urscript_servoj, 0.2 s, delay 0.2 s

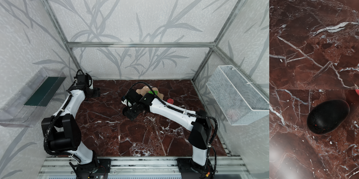R joints 53 114 102 -55 1 1, 290 75 146, 24 31 -92, 79 -61 1, 83. L joints 10 98 79 -38 0 0, 436 372 163, 54 9 -83, 14 -99 -1, 81. Camera -50 60 798, 64 0 -77, 0 -100 0
servoj([0.9300, 1.9915, 1.7732, -0.9517, 0.0126, 0.0107]) # right
rq_move(29) # right
servoj([0.1665, 1.7043, 1.3852, -0.6616, 0.0022, 0.0058]) # left
rq_move(35) # left

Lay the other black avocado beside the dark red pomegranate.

halt
